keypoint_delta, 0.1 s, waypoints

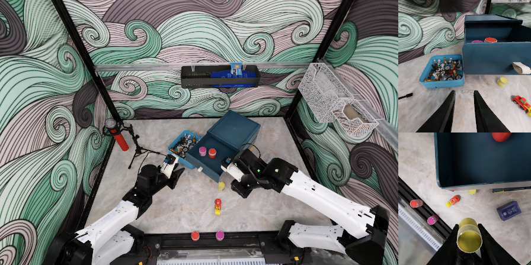R 140 683 310, -28 92 27, 67 -1 74, 33. L -97 713 408, 60 34 73, 77 1 -63, 32. Camera 871, -1 76 65, 100 1 0

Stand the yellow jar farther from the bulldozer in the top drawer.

R490461519530506512485507464 L500500500504500497497501503
